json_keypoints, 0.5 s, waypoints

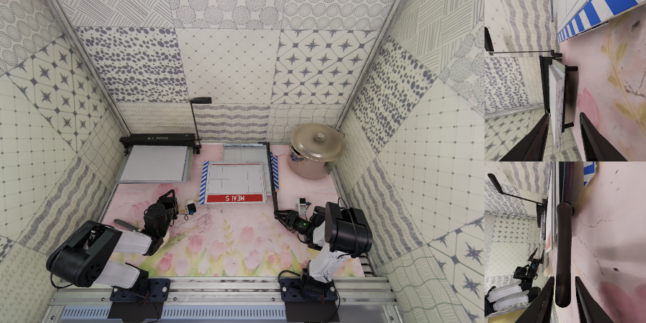R 274 -220 42, 55 79 -27, -1 -32 -95, 32. L 338 241 89, 96 -1 -29, -29 -2 -96, 46. Camera -121 -52 888, 64 -1 -77, 0 -100 1
{"right": {"points": [207.8, -315.5, 74.4, 273.9, -212.3, 67.0, 273.7, -228.6, 18.0]}, "left": {"points": [223.2, 242.2, 123.9, 328.5, 240.8, 57.6, 347.6, 241.9, 120.3]}}

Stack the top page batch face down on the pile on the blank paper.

{"right": {"points": [207.8, -315.4, 74.4, 273.8, -212.2, 66.9, 273.5, -228.2, 18.4]}, "left": {"points": [162.9, 60.2, 110.7, 273.9, 60.4, 54.4, 287.0, 62.6, 119.3]}}
